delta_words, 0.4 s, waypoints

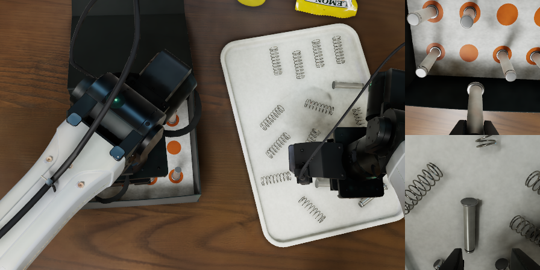R 299 798 147, -2 100 2, -3 -2 100, 29. L -28 724 132, 0 100 -1, 99 0 10, 10. Camera 872, 10 96 24, 99 -11 0

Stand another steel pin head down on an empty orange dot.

R right 4 down 10 near 12 tipnear 3 tipright 1 open 1 L left 4 away 4 tipaway 1 cw 1 tipleft 1 close 10
